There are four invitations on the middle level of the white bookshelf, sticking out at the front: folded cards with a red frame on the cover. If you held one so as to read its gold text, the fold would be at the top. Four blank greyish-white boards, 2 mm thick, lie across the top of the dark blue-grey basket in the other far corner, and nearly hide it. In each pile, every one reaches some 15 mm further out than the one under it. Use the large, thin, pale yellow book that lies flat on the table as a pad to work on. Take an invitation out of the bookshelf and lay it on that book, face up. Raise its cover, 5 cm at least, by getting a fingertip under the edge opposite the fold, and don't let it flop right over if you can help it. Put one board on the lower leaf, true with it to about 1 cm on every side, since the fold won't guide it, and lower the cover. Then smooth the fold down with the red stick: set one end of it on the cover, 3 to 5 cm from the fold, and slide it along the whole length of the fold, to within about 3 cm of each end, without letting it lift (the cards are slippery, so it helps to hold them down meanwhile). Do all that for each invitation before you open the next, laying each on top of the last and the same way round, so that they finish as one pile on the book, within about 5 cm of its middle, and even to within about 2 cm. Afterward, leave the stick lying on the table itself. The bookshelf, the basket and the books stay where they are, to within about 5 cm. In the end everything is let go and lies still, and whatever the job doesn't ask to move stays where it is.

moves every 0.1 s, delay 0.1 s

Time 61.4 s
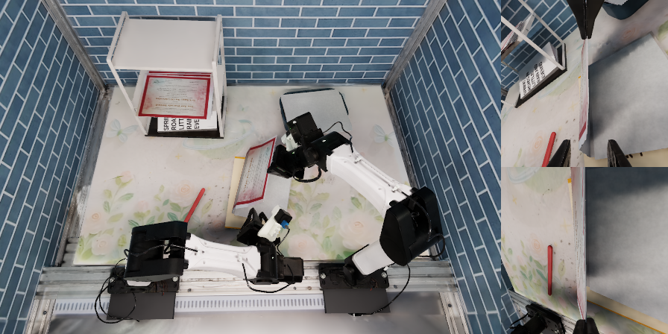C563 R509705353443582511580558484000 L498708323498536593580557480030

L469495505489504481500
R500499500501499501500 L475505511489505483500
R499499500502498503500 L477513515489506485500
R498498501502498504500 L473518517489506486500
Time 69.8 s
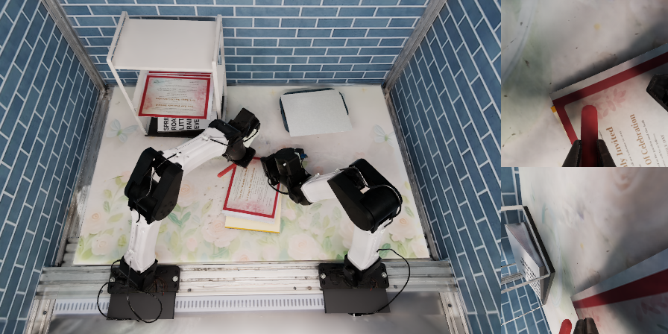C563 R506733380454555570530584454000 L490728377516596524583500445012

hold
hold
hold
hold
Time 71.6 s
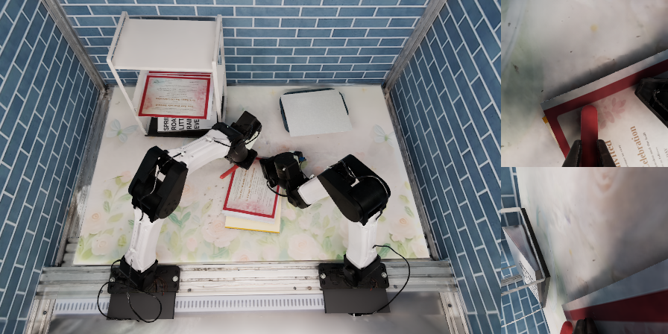C563 R505737381453552572527586456000 L491732378517595525584500445012

R505513492496501497500 L495511498
R505513492496500497500 L495511498
R505513493496500497500 L495511497
R504512493496500497500 L495511497
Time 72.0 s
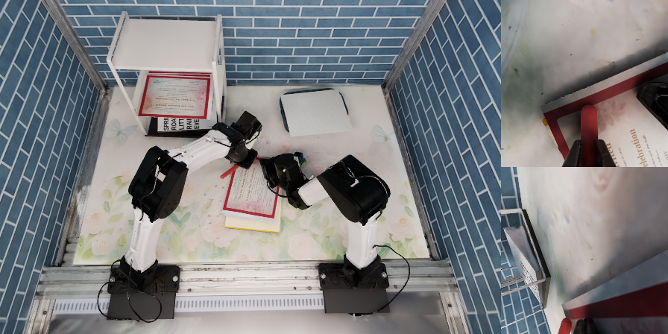C563 R506737380454551573527586457000 L491732378517595526584500445012

R504512494496500497500 L495511496498502502490
R504512494496500497500 L495511495497501502490
R504511495496500497500 L495510494497501502490
R503510495496500498500 L494510494497501502490
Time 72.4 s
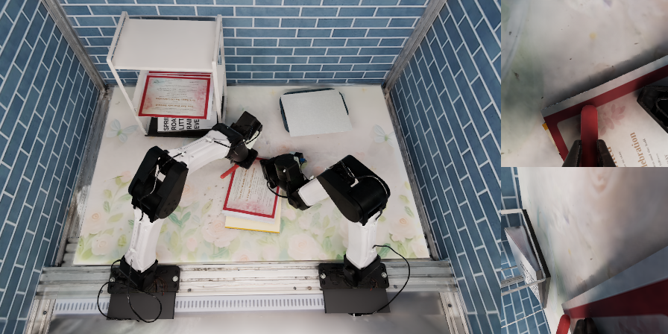C563 R506737380454551573527586457000 L492732379518595527583500444012

R503510495496500498500 L494510494497500502490
R503510495496500498500 L494510494496500502490
R503510495496500498500 L494510493496500502490
R503510495496500498500 L491510482496500503490
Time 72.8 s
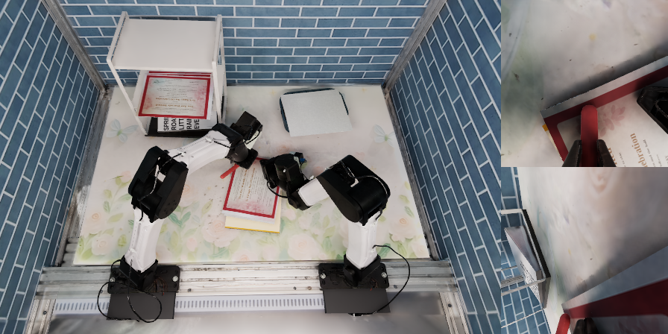C563 R506737380454551573527586457000 L492732379518594527583500444012

R503510495496500498500 L488510470496500503490
R503510495496500498500 L485510458496500503490
R503510495496500498500 L482509447494500504490
R503510495496500498500 L482509441493500505490
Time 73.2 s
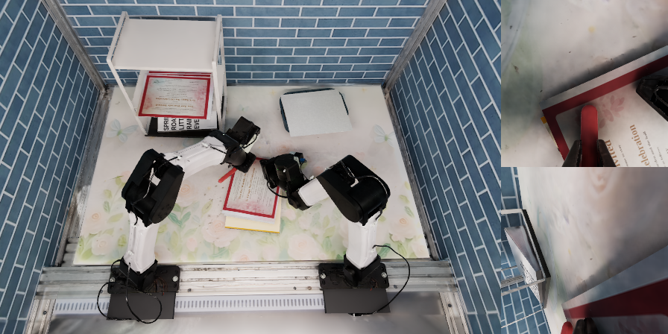C563 R506737380454551573527586457000 L490733373520593531583501444012

R503510495496500498500 L483509441492500505490
R503510495496500498500 L482509442492499505490
R503510495496500498500 L481509442492499505490
R503510495496500498500 L480509441492499505490
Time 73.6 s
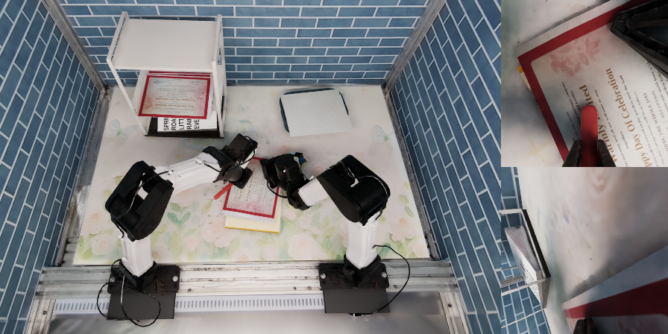C563 R506737380454551573527586457000 L488733362520593531582501443012

R503510495496500498500 L480508441492499505490
R503510495496500498500 L480508441492499505490
R503510495496500498500 L479509441492498505490
R503510495496499498500 L478508442492498505490
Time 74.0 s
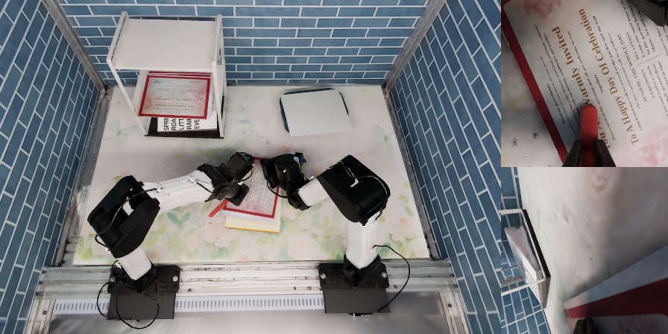C563 R506737380454551573527586457000 L485733346521593531582501443012

R503510495496499498500 L477508443492498505490
R503510495496500498500 L477508446492498505490
R503510495496500498500 L477508448492498506490
R503510495496499498500 L479501458493498506490
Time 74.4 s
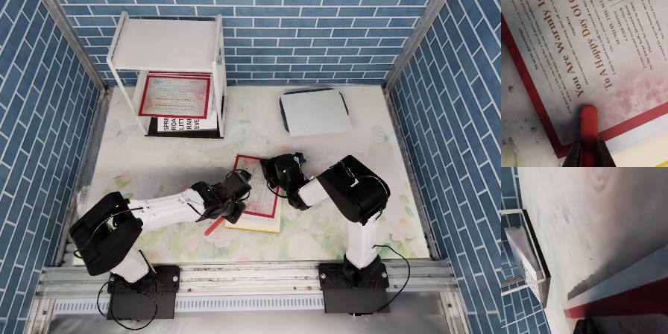C563 R506737380454551573527586457000 L483733334522593531582500443012

R503510495496499498500 L480493467493498506490
R503510495496499498500 L481481473493498506490
R503510495496499498500 L484470477495498505490
R502505496496499498500 L480465493500498500490
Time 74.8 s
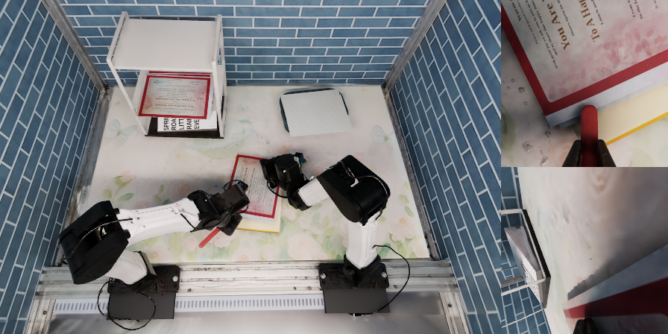C563 R506737380454551573527586457000 L479732325517595525582501442012

R501501498496500498500 L476463510505497495490
R501500498496499498500 L478470515506497494490
R500495499496499498500 L475485522509496493490
R499490500497499498500 L474497525512497493490
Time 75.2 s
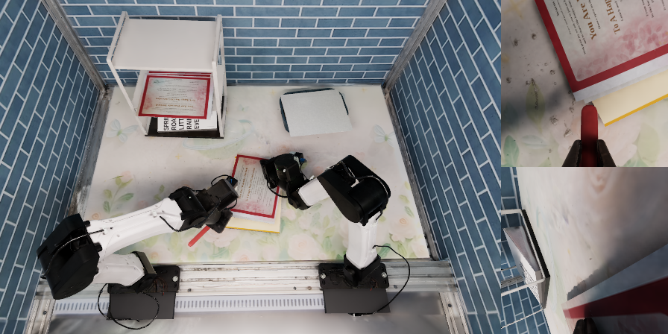C563 R506737380454552572527585456000 L472724327519594529584500446012

R499489501497499498500 L480498523511497493490
R500479501499499499514 L486494530515496490490
R500469501500498500505 L490492538519496487490
R499468501 L491492534517496488490
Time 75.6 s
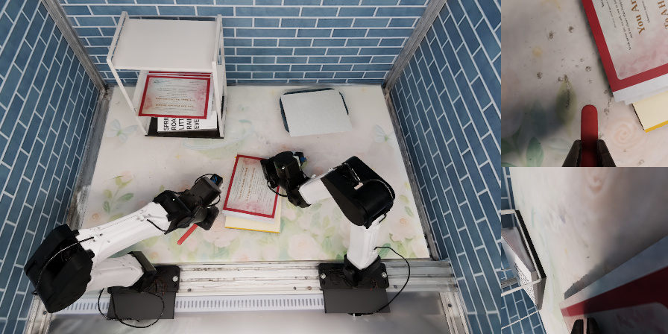C563 R506737379456556570530583452005 L463729331519592535587501450012

R506469495504491503500 L491491536519496488490
R511464492508485506507 L493489540521496487490
R518462485510478508512 L489490541521495488490
R520461484512474509510 L492488539521495489490
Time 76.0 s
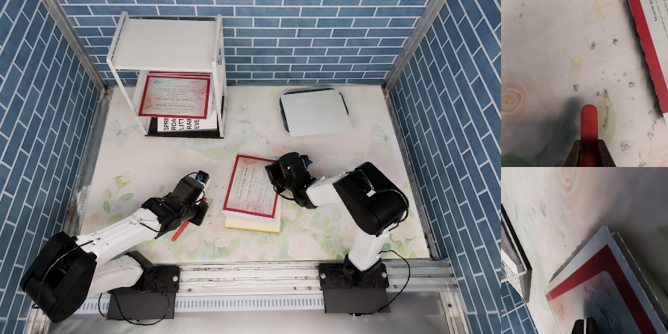C563 R514737372452562562536578449008 L453735339521585548591501459012

R507463492513478509500 L502481532518499490490
R505463489514476509507 L507479524514500492490
R507462487515473510507 L509479518511501494490
R505464490514478509500 L508482514509501495490
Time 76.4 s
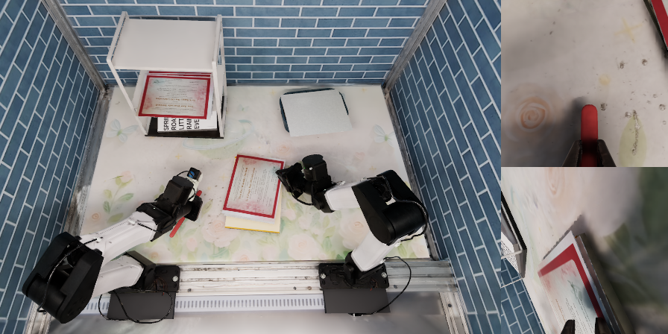C563 R520736366441561553541579455017 L452734344523579556592501460012

R508463489515476509506 L506484511507500496490
R508460487517473510506 L505486510506500496490
R506458493518477509500 L504487508505500497490
R509460491518476509507 L503489506504500497490
